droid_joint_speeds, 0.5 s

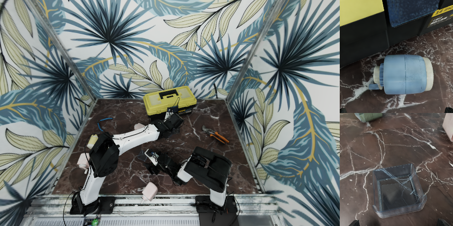R joints 58 109 27 53 1 2, 220 46 24, 47 74 -48, 84 -55 -4, 75. L joints -52 126 103 -34 -31 -37, 409 -69 112, 69 -5 -73, -9 -100 -2, 92. Camera -42 -63 801, 62 -2 -78, -1 -100 1

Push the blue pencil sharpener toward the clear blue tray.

[-0.01, 0.13, -0.07, 0.12, -0.01, -0.02, 0.18, 0.00, 0.00, 0.01, -0.02, 0.00, -0.01, 0.00]
